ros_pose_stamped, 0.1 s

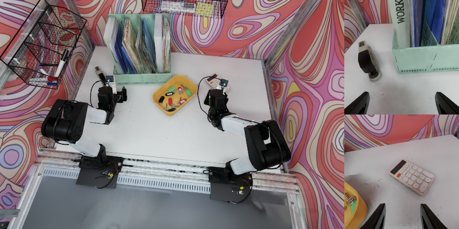R 393 -215 108, 90 -9 -43, -15 -98 -11, 46. L 381 314 74, 90 15 -40, 13 -99 -8, 90. Camera -159 -30 890, 45 3 -89, 10 -99 2
right_pose: {position: {x: 0.3926, y: -0.2152, z: 0.1082}, orientation: {x: -0.839, y: 0.093, z: -0.535, w: 0.004}}
right_gripper: {position: 0.0460}
left_pose: {position: {x: 0.3815, y: 0.3143, z: 0.0737}, orientation: {x: -0.836, y: -0.033, z: -0.544, w: 0.067}}
left_gripper: {position: 0.0898}

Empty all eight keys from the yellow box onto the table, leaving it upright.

right_pose: {position: {x: 0.3775, y: -0.1958, z: 0.1055}, orientation: {x: -0.857, y: 0.165, z: -0.488, w: -0.017}}
right_gripper: {position: 0.0448}
